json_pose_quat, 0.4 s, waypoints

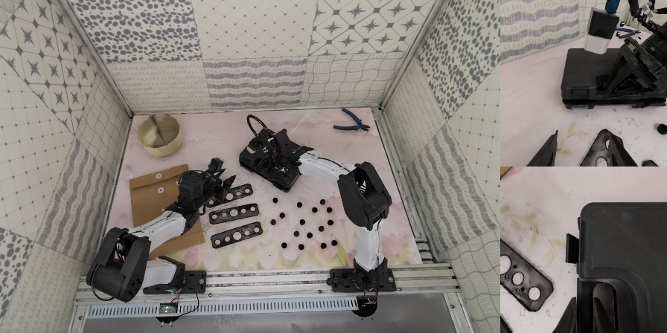R 391 17 69, 30 54 -79, 81 -58 -9, 17. L 327 135 131, 74 -56 -36, -60 -80 1, 48. Camera -139 38 977, 51 2 -86, -1 -100 -2
{"right": {"position": [0.391, 0.017, 0.069], "rotation": [0.184, -0.847, -0.422, -0.267], "gripper": 0.017}, "left": {"position": [0.327, 0.135, 0.131], "rotation": [0.183, 0.782, -0.260, 0.537], "gripper": 0.048}}

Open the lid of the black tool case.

{"right": {"position": [0.392, 0.018, 0.084], "rotation": [0.220, -0.853, -0.404, -0.248], "gripper": 0.000}}
